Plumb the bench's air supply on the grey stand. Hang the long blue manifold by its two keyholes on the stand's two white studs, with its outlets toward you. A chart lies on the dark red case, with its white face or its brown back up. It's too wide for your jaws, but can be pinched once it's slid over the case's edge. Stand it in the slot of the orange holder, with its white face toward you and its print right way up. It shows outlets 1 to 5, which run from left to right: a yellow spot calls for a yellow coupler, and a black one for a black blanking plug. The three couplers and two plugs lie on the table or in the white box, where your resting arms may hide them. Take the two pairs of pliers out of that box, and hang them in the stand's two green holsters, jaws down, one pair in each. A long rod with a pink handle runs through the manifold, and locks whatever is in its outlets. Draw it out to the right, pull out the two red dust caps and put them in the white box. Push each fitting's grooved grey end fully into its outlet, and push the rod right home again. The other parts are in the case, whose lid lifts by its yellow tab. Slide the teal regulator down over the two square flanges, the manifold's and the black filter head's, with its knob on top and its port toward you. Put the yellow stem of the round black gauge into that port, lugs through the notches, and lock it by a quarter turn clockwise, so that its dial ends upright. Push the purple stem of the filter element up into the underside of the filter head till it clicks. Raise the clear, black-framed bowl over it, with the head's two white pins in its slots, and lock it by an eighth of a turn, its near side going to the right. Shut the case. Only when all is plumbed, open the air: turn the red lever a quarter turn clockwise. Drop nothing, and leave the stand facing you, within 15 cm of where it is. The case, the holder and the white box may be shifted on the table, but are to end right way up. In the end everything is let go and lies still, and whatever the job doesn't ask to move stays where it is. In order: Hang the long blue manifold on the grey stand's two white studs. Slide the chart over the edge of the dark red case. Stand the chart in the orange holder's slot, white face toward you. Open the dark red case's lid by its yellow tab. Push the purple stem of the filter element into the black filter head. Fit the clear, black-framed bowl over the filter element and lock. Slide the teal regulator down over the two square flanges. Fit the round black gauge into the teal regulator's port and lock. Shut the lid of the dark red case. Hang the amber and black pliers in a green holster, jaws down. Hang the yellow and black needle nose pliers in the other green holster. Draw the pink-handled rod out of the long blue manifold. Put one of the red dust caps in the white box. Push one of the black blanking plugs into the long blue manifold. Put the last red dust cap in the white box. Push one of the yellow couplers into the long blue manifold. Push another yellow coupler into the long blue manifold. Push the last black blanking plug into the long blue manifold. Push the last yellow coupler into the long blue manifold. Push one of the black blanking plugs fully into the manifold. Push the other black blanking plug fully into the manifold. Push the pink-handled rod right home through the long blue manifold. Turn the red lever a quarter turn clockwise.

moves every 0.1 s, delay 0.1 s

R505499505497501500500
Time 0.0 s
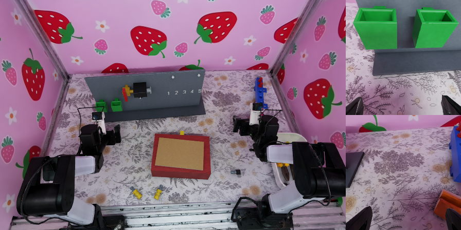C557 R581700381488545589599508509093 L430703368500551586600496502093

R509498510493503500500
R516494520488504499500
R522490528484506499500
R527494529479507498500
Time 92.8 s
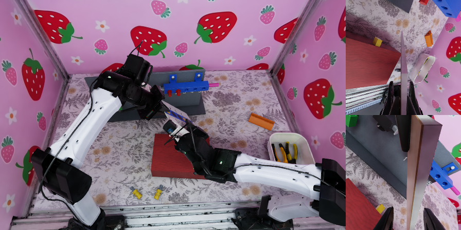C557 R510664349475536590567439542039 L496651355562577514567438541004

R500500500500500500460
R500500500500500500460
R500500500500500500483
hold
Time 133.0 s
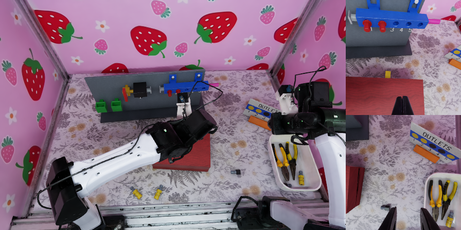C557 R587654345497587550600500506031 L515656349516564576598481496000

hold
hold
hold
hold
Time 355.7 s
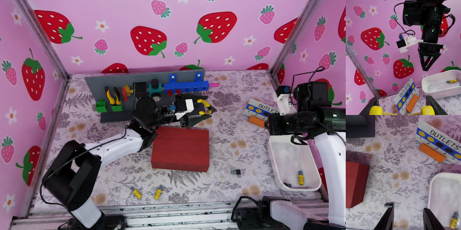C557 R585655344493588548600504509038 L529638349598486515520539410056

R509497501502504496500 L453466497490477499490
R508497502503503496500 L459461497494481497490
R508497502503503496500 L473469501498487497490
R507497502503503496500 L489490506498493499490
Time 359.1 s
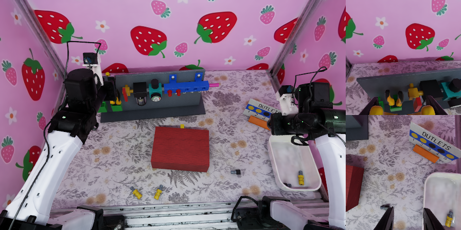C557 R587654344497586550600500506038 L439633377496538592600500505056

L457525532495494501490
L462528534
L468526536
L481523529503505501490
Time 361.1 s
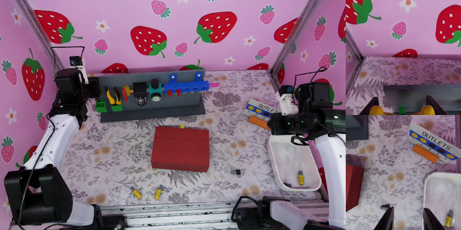C557 R587654344497587550600500506038 L421651392491543590599501510056

hold
L500501499
L500503499
L500508499
L500511499
L500514500
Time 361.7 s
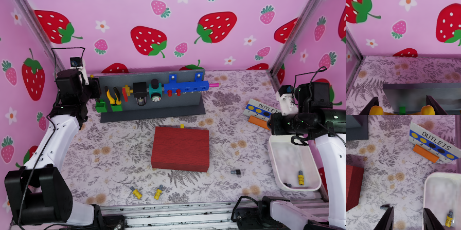C557 R587654344497587550600500506038 L421654391491543590599501510056

L500513501
L499513501
L499514501
L499515502
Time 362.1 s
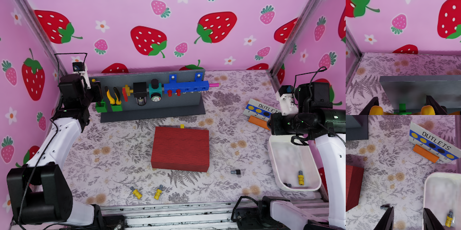C557 R587654344497587550600500506038 L421659391491544589599501510056

L499516502
L499517502
L499518502
L499517502
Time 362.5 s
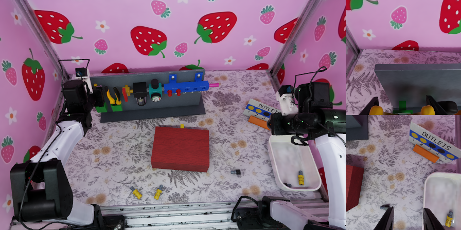C557 R587654344497587550600500506038 L421666391491544589599500510056

L499515503
L499510502
L499507502
L499505502
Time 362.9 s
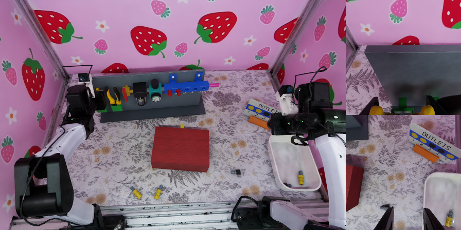C557 R587654344497587550600500506038 L421671391491544589599500510056

L499506502
L499508502
L499507501
L499506501
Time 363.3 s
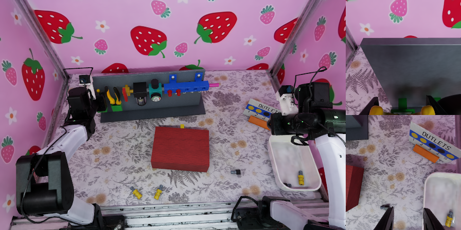C557 R587654344497587550600500506038 L421673391491543590599500510056

L499505500
L499504500
L499504500
L499503500
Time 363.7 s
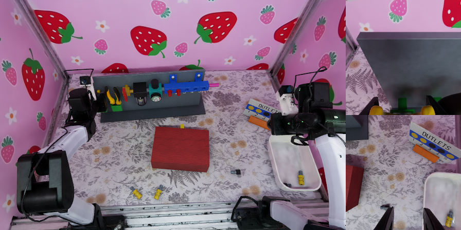C557 R587654344497587550600500506038 L421674391491542590599500510056

L499503500
L499503500
L499503500
L499503500
L499503500
L499503500
L499503500
L499503500
L499503500
L499503500
L499503500499499500514
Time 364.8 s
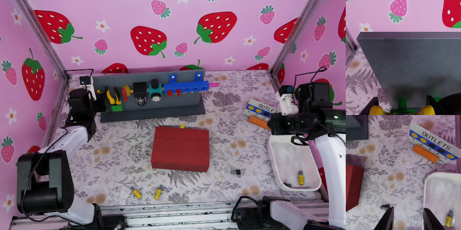C557 R587654344497587550600500506038 L421674391491542590600500510056

L499503500499499500511
L500503500499499500510
L501502498
L502501497
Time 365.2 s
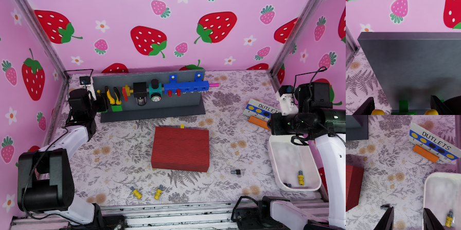C557 R587654344497587550600500506038 L420674392490541591599500510066

L502501497
L502501497
L502501497
L502500498
L501498498
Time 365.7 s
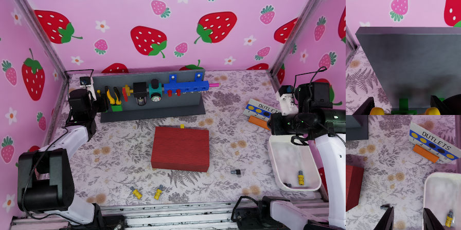C557 R587654344497587550600500506038 L421675392490543590599500511066

L501497499
L500495500
L500495500
L499495500
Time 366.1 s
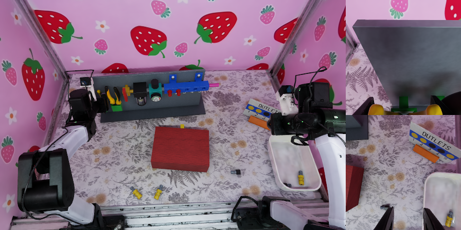C557 R587654344497587550600500506038 L421676391490544589599500511066

L500496500
L500498501
hold
hold
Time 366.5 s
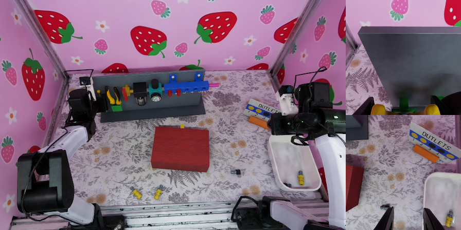C557 R587654345497587550600500506038 L420675391490543590599501511066

hold
R497498505500496498500 L500498496
R495497510500492496500 L501496492
R489492525500481490500 L503491479
R483484537502471484500 L506489467
R477479546504464480500 L521492459501501500500
R475481548505460478500 L536496457503501500500
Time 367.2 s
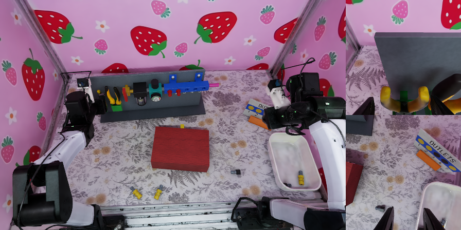C557 R582653354496588547595490529038 L422668383489539591599501511066

R473484548506459477500 L553505460504501500500
R470487548506458476500 L557508465506499500500
R465490548506457476500 L557505473509496500500
R462491549507457476500 L555500479512494500500
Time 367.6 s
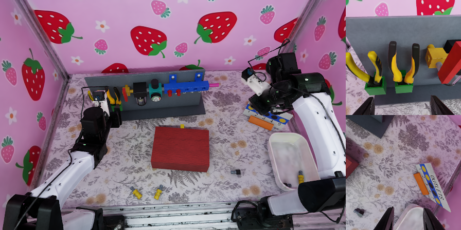C557 R571652369496588546571470564038 L445670370496536593600502503066

R459495547507457476500 L555495485514492499494
R456498545507457476500 L554494490515491499494
R452501542507457475500 L554497494514490499479
R449504541507457475500 L554498496514490499482
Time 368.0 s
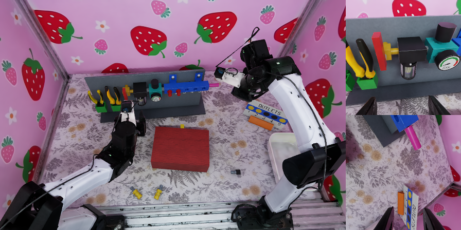C557 R559653381495588547535457583038 L465670366497525597600503502057

R460512537506465480500 L556491502515490497478
R471518533505474485500 L559483509515491496487
R487516524504485491500 L559482516513492495492
R493510520505492495500 L559486519510493497500
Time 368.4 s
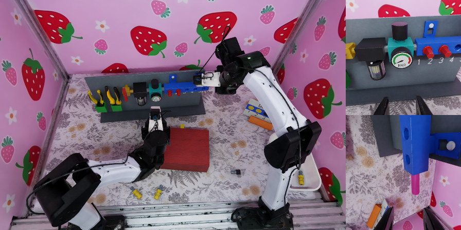C557 R545659391495588548497452588038 L488671366494515599600503505031

R497501514505496498500 L543493527506494499500
R498500509503497499500 L528499534503495501500
R499501505 L510503530501497502500
R499502504 L501507525500498503500
